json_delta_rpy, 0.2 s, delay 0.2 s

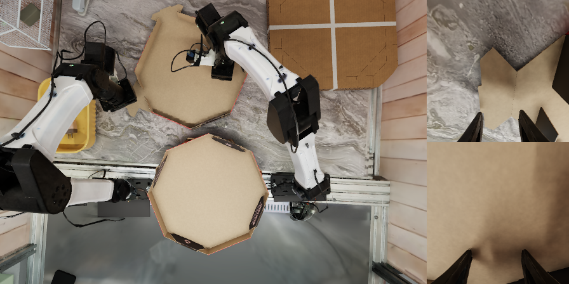R 402 -50 16, 0 -1 -100, 99 -16 0, 59. L 297 270 34, 0 -2 -100, 38 -92 2, 40. Camera 139 -13 739, 2 0 -100, -3 -100 0

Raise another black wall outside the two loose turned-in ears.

{"right": {"grip": 0.65}, "left": {"position": {"x": -0.3, "y": 0.5, "z": -7.0}, "rotation": {"roll": 0.2, "pitch": 0.0, "yaw": 0.1}, "grip": 0.82}}
